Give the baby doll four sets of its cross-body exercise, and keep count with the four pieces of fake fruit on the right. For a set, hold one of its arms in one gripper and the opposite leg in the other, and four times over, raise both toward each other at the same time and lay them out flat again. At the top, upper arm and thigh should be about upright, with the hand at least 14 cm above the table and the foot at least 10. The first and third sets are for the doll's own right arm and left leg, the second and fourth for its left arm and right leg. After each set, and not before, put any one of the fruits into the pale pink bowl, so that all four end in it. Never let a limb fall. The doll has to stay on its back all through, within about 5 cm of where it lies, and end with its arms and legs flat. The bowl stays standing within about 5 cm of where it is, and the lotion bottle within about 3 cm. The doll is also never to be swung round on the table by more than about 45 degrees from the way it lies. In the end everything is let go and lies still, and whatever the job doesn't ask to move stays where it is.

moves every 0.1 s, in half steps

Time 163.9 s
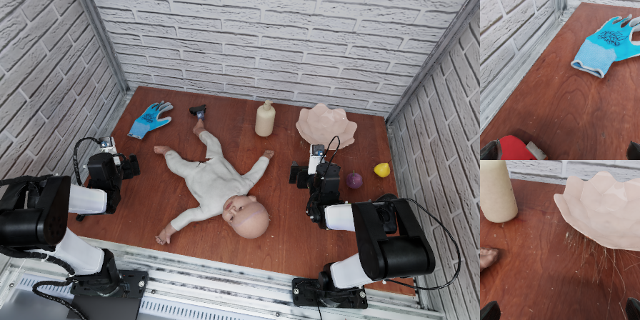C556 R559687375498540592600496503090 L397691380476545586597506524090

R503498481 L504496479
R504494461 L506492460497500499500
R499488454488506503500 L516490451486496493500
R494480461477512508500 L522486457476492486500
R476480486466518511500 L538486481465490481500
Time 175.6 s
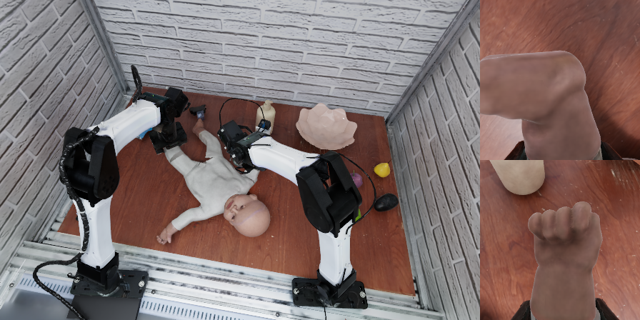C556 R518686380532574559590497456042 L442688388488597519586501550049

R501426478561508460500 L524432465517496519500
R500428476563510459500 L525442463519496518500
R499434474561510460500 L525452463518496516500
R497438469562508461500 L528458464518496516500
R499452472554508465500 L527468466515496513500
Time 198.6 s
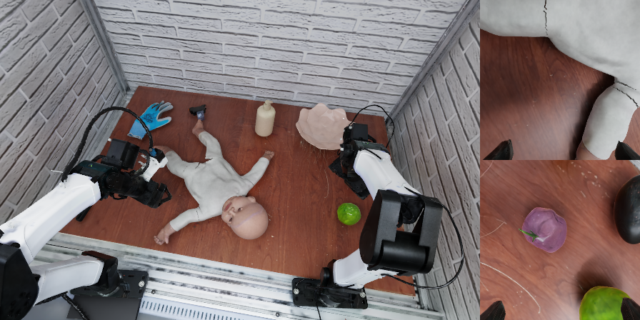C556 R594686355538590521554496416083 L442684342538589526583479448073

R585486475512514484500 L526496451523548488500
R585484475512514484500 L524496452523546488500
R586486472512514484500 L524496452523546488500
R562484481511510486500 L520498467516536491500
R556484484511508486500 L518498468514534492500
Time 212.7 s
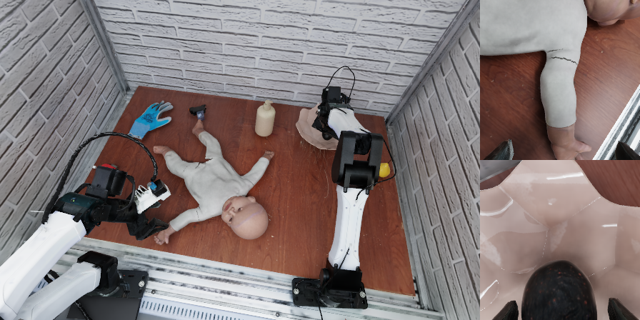C556 R592702424535583543580498440063 L447683324558579521548489413073

R482402469
R468382477507494501500
R457382478508486503500
R441404476504480505500
R430430470501474506500
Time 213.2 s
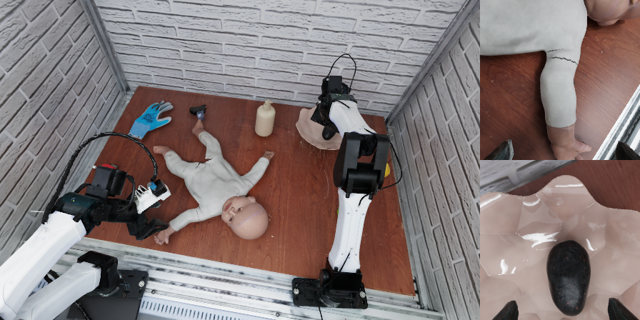C556 R585687421531582548583501444063 L447683324558579521548489413073

R421456465496472506500
R417468461496470506500
R416468463499470507500
R416462465503470507500
R417458471508472507500
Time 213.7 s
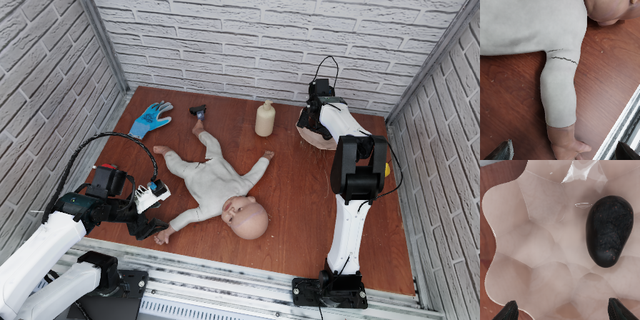C556 R569687414519586547592501460063 L447683324558579521548489413073

R419456475508472507500
R417458480510472509500
R417462480510472509500
R418464478509472509505
R417464480509470509505
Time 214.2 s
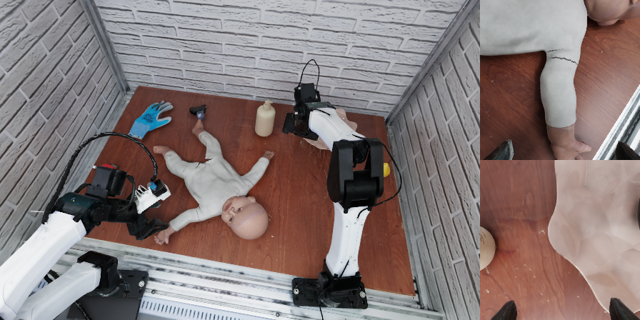C556 R554687409507587549597506476067 L447683324558579521548489413073

R416462483509470509500
R414462484509470509500
R414464484509470509500
R414464484509472509500
R415466486509472509500
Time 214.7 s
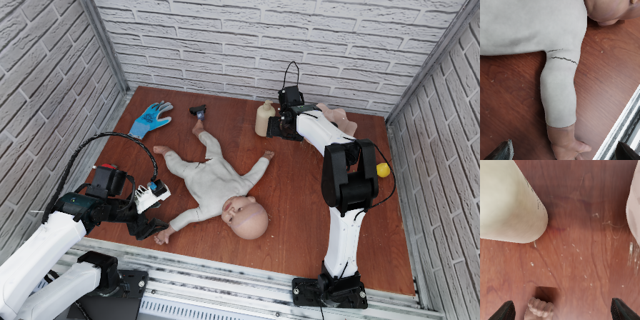C556 R537687405495587549599509493068 L447683324558579521548489413073

R414464488509472509500
R413464493507470510505
R412466495507470510505
R411466502507470510500
R411476502504472509500
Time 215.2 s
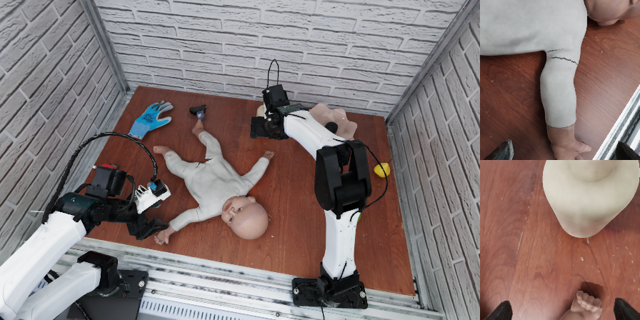C556 R523683404484585550599514509073 L447683324558579521548489413073

R412490500500470509500
R412500495497470508500
R414500495496470506500
R413496497497470508500
R413494497497470508500
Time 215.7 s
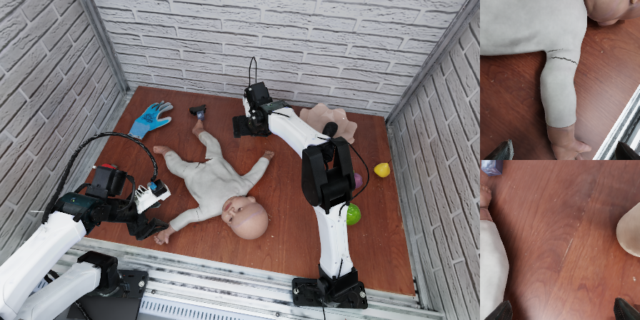C556 R504683406470584546594518527073 L447683324558579521548489413073

R415496496497470508500
R415496496496470506500
R415498496496468506500
R419496495496470506500
R430498490495472504500
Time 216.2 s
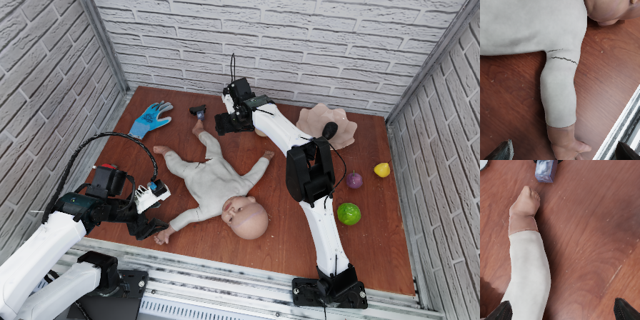C556 R488683408460582541588522543073 L447683324558579521548489413073

R444500488494476505500
R454498490495480502500
R463500490495484502500
R469500490495486502500
R474500485495486502500
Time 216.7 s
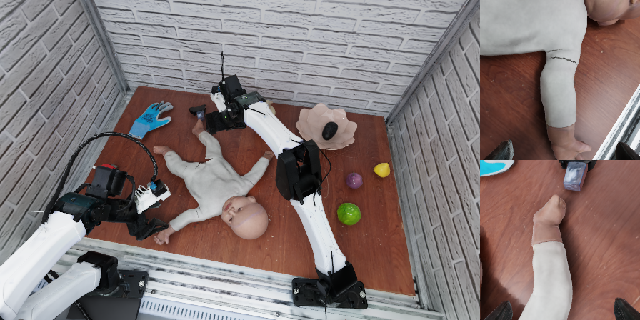C556 R480683409455582536583524550073 L447683324558579521548489413073

R475498487495488502500
R475498489495488502500
R474498492495488502500
R477502488494488501500
R486506482494490501500
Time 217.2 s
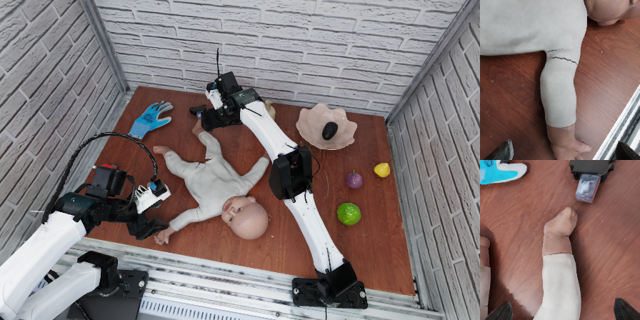C556 R476682411452580535581525554073 L447683324558579521548489413073

R494508476491492500500
R496506477491494500500
R493482485
R491478491
R493486490
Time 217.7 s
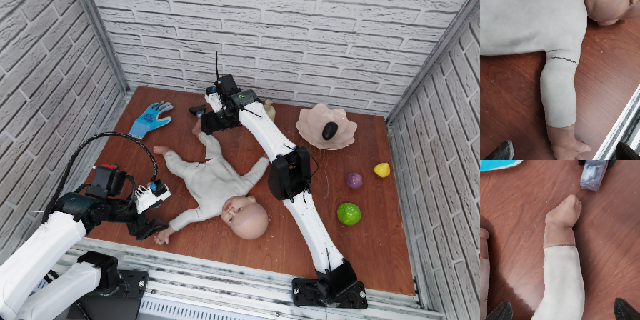C556 R476684409452582531580526554073 L447683324558579521548489413073

R495486494
R497488497
R499488498
R500488500
R501490502
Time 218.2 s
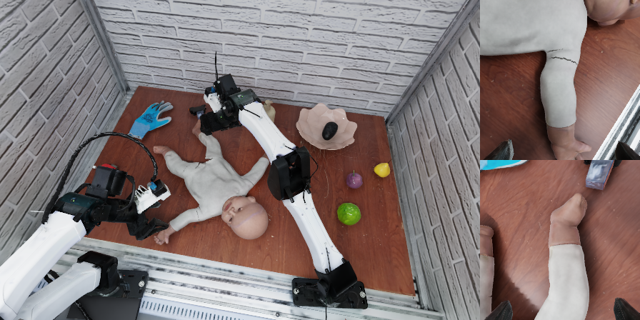C556 R475684408451582530579527555073 L447683324558579521548489413073

R501492502
R501492502
R501492502
R501492502
R501492502
R501492502
R501494502
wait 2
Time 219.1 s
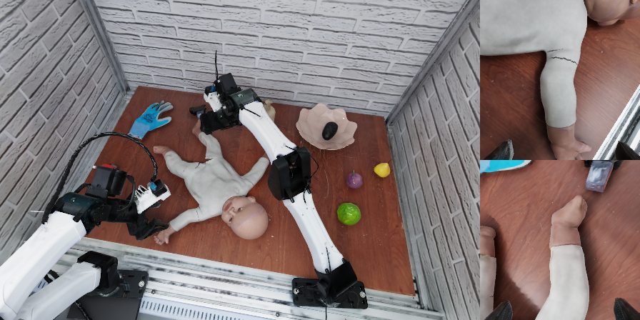C556 R475683408451582530579527555073 L447683324558579521548489413073

hold
R491520509 L509518511
R479538516 L519536522
R475566518 L523556522
R475618509492500493500 L520572515502498499500
R481648502486500489500 L519570513505496498494
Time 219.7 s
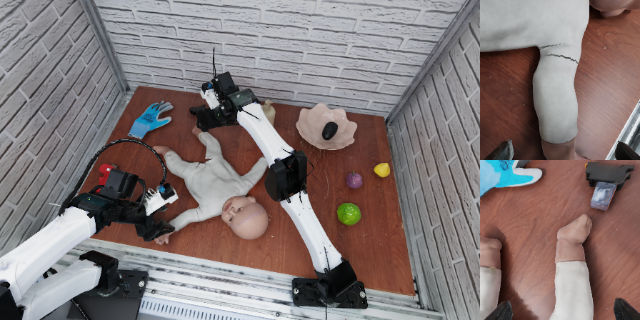C556 R472683411448579533577526558073 L450693324558580517546485413072

R485636505488502492500 L520554520509496496494
R489610509493504494500 L520542524510496498500
R492590512496504495494 L514532522510496498491
R494584511497504497494 L509528516510496498494
R494580507497504497494 L505526511508496499500
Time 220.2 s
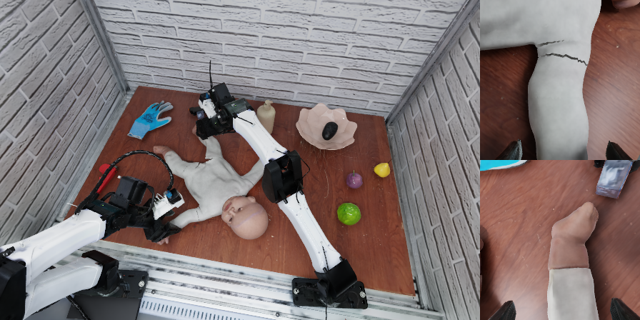C556 R470695411449580531577526557067 L453700326559579518546486412061

R495580504496504495500 L505524506506496499500
R494552505 L504522505
R489520516505504502500 L503522503
R490526513 L501524502
R496532511 L501522502
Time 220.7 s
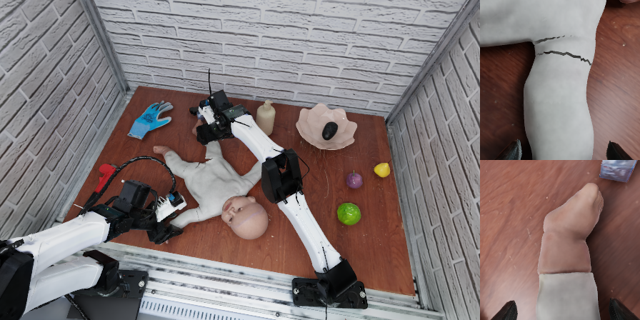C556 R469701411450581530578527557065 L454704326559578520546487412061

R497534508 L499516503
R498536505 L499510503
R500536504 L499508503
R500538504 L497508499
R500538504497504497500 L495510498
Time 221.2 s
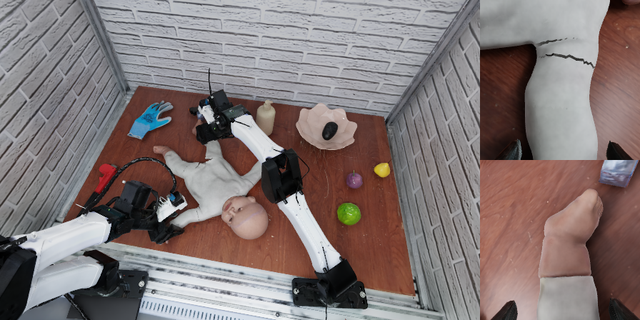C556 R468700412449580531577526558065 L454704326559578521547488412061

R502538504497504497500 L495510498
R502540499496504495500 L495508498
R504542494493502494500 L498504501
R504534494496502495500
R503524497
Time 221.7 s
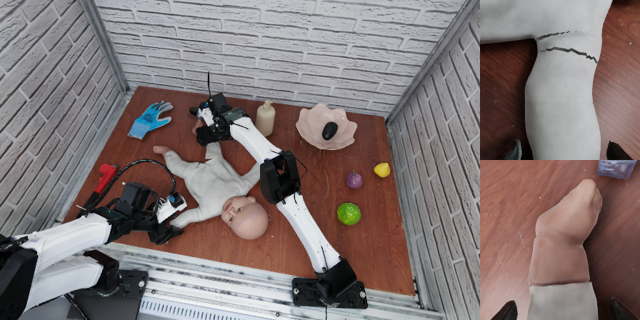C556 R468706412451582531579526556065 L454705326558578522548489413061

R502506499
R500486504
R499486503
R499488503
R498488501
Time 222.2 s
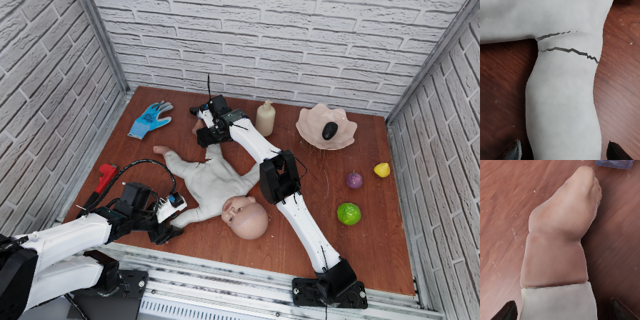C556 R469707412452582531579526555065 L454705326558578522548489413061

R500488500
R500488500
R500488500
R500488500
R500488500
R500488500
R500488500
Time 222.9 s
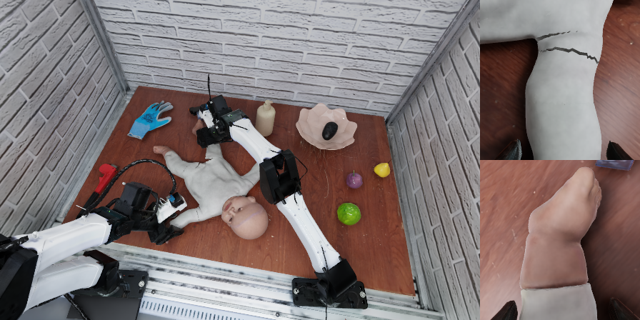C556 R469707412452582531579526555065 L454705326558578522548489413061

R500488500
R500488500
R499490503
R499492503
R499492503
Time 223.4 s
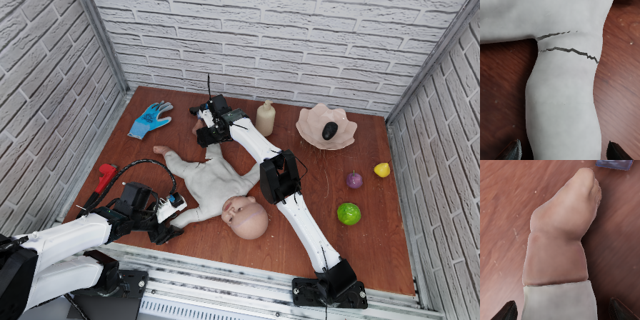C556 R469706412452582531579526555065 L454705326558578522548489413061

R499494503
R499494503
R503494497
R507496492
R510500487
R507500492
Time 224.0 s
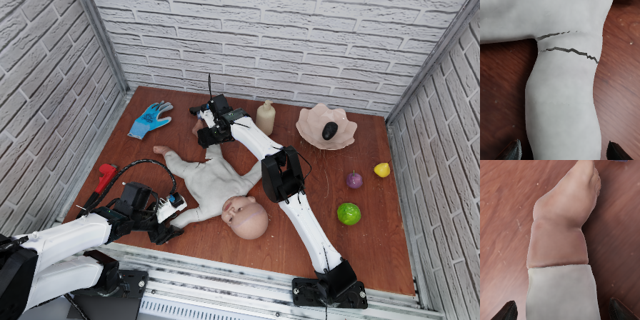C556 R470705410452583530579526555065 L454705326558578522548489413061

R504504498
R499508503503500503494 L500500500500500500494
R498510505501500502494 L500500500500500500494
R499514503500500500488 L500500500500500500488
R501514502500500500488 L500500500500500500488
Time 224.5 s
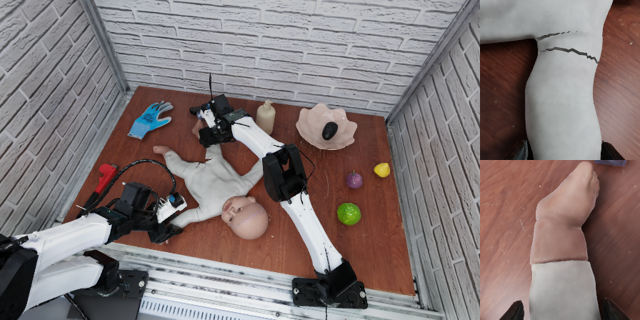C556 R470703410452582532579526555053 L454705326558578522548489413049

R501514502498500501488 L500500500500500500488
R503516501498498501488 L500500500500502500488
R502516499498498501488 L500500500500500500488
R499516498498498501488 L500500500500500500488
R498516496498498501494 L500500500499500498494
